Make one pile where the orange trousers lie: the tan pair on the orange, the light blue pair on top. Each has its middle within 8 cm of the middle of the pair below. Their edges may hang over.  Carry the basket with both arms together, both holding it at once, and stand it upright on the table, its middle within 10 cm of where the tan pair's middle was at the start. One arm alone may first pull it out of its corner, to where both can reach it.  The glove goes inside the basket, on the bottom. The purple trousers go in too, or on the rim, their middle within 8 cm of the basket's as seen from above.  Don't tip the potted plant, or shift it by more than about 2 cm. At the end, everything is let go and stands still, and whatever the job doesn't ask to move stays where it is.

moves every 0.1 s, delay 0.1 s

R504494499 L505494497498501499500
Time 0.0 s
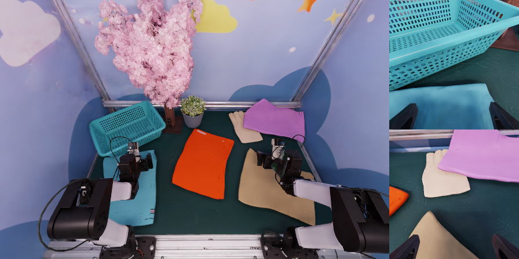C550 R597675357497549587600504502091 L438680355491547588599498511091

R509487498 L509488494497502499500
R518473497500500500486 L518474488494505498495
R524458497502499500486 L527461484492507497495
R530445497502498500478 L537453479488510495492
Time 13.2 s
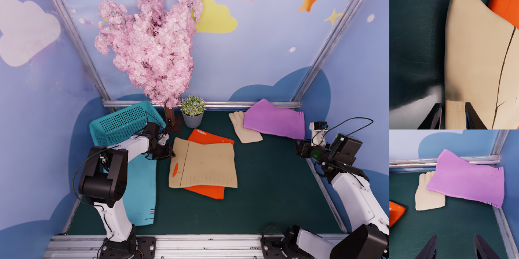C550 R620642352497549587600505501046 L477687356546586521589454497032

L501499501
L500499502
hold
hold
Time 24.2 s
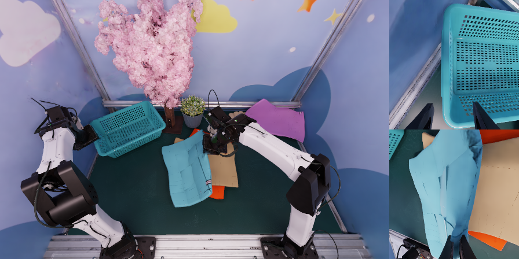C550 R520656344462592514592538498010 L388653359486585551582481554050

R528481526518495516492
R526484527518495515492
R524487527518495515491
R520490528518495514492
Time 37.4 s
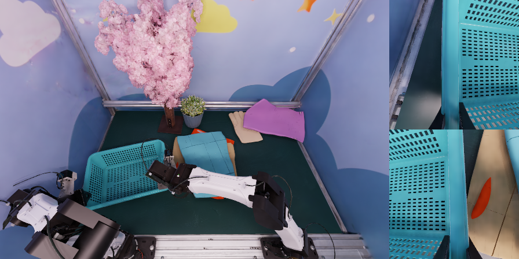C550 R476672324473583549596518522018 L396673302506585553594477526015

L494498502501501504490
L494498502501501504490
L494498502501501504490
L494498502501501504490
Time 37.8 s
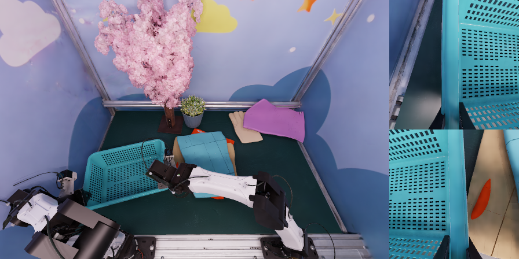C550 R477672324473583549596518523018 L397673302506584553594476526015

L494498502501501504490
L494498502501501503490
R499499498 L495499501501501503490
R499500498 L495499501501501503490
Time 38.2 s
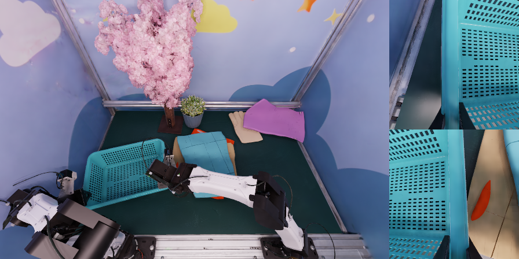C550 R476671325473582550596518523018 L396672303506584554594476526015

R499500498 L495499501500501503490
R499500498 L495499500500501503490
R499500497 L495499500500501503490
R500500497 L495499500500501503490
R500500497 L495499500500501503490
R500500498 L495499500
R500500498 L496499500
L496499500
L496499500
L496499500
R501492498 L497491500
R501484498 L498483500
R503466498 L500466500
R504451499 L501450501
R511442497 L509440501
R518439496499500499490 L517440500
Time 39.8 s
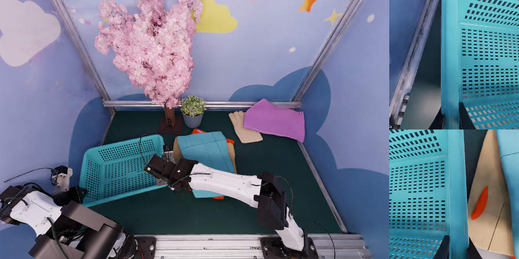C550 R476662325472582550595518524018 L396662303505583555594478525015

R535448492498503498490 L532453499498502500490
R547457489498504498490 L544466499496503498490
R561473486498506499490 L558484498495504497490
R566485484499507500490 L564495497494504497490
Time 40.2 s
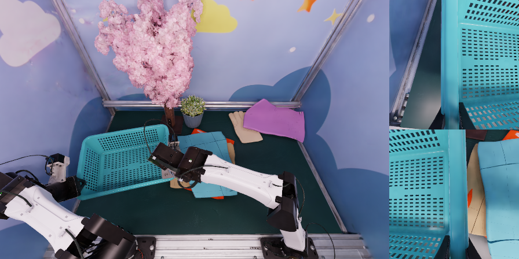C550 R486647324474582551596516523017 L405645305505581559596479521015

R567496485499507501490 L566503496493504498490
R565503487499507501490 L565511495492502498490
R562507488499506501490 L562514494491501498490
R561508490499506501490 L560515494491500498490
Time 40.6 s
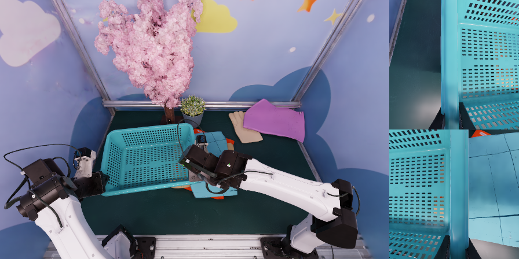C550 R513642318478582552597517515017 L431641308510580559597480510015

R560508490499506501490 L559516494491500499490
R560509491499506500490 L559518493490499499490
R559512492498507499490 L558521491488498499490
R559516492497507498490 L556524487486496500490
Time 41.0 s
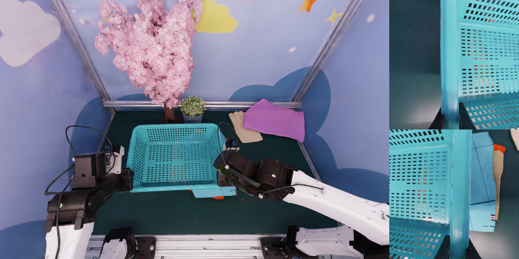C550 R534639314479580556598519511017 L451638311515576563598480500015

R559518491496507498490 L554527484484495501490
R559520490495506498490 L554528483483495501490
R558519490494506498490 L552526483483495502490
R556517491495505499490 L550523483484494503490
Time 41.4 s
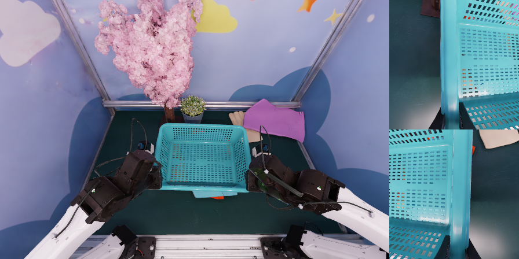C550 R557640310483580558598518503017 L474638313521575562598480492015

R555515492495505499490 L550522483484495503490
R554515493495505499490 L550522483485495504490
R552513496496504499490 L548523485485495505490
R551512498496503500490 L547522486486494505490
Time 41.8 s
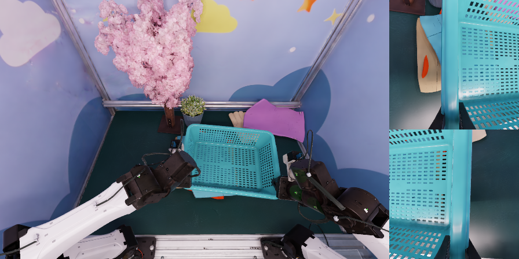C550 R581641304488580558598518495017 L498639314525577559597479486015

R552512500497502500490 L549521488487495505490
R554510502497500501490 L551521489488495505490
R555508504499497502490 L552520490489494505490
R558505506501496502490 L553519490489494504490
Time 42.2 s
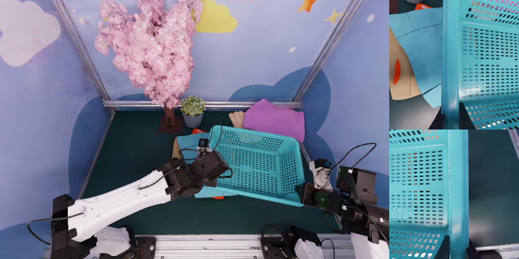C550 R603644299498583556597515481018 L522641315527579554596481479015

R560502505502495502490 L554517490490494504490
R562499502503496502490 L556514490491495503490
R558502500504497501490 L551519490492496504490
R552509499503498502490 L544524489492497504490
